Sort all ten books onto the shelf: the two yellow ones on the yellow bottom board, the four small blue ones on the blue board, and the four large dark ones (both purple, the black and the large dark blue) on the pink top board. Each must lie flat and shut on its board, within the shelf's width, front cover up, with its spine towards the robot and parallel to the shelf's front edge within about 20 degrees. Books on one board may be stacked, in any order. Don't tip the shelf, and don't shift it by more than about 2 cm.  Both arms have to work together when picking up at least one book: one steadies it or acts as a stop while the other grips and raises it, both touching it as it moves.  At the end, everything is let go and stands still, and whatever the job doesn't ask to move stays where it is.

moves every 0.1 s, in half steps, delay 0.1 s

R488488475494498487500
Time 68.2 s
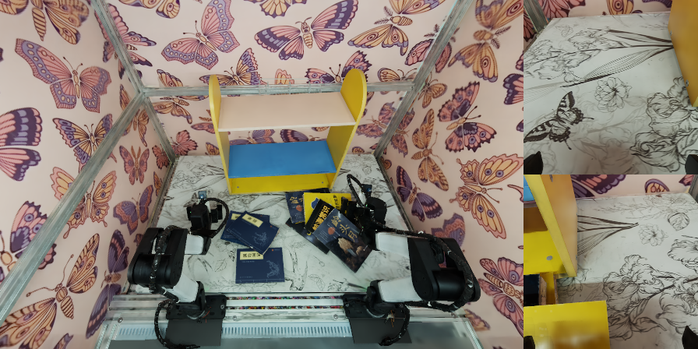C550 R597697378505542591600503493094 L439702376483540590598511514094

R477476451490494472500
R478474450491494473500
R482474440489496466500
R485494431479498460500
R489506440480500465500
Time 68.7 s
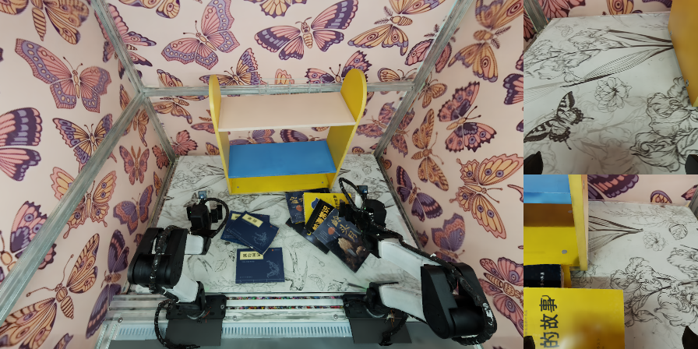C550 R591691370505543590600490499094 L439702376483540590598511514094

R492506432479500462495
R493510426475500458495
R494508439480500465500
R497502436479500462500
R495502430478500457500
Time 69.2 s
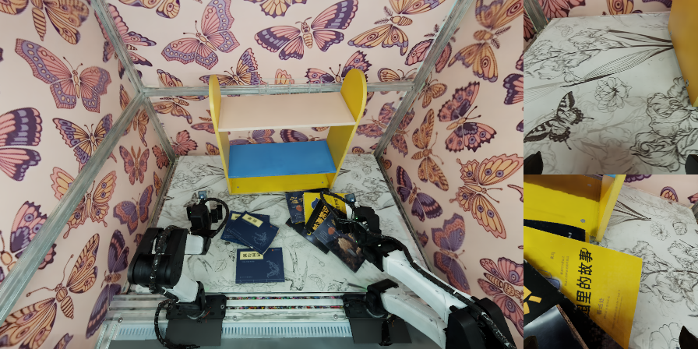C550 R584689359507549587596472508089 L439702376483540590598511514094

R496494445484500466500
R497486443487500465500
R501490436485502461500
R499488447487502468500
R502490442487502468495
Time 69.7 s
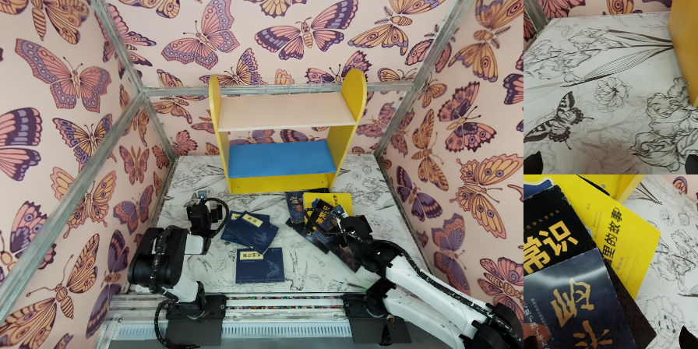C550 R578692346511558580585452523089 L439702376483540590598511514094

R504496436487504465495
R502494446491502470500
R506498447491502470500
R514502449491506470500
R504502446491502470500
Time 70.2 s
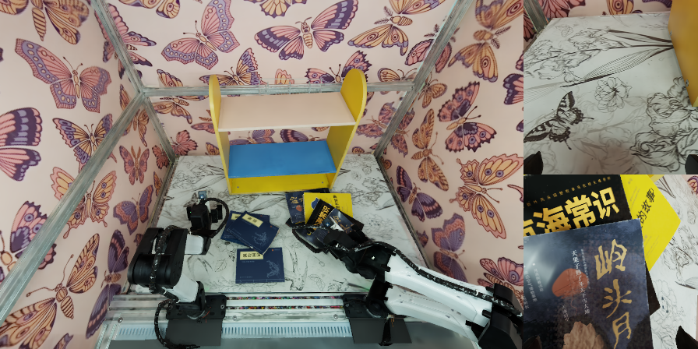C550 R574694335516564575573441535085 L439702376483540590598511514094

R506496454495502475500
R513494465497506479500
R516492475499506483500
R515490481501506484500
R513488484504504486500
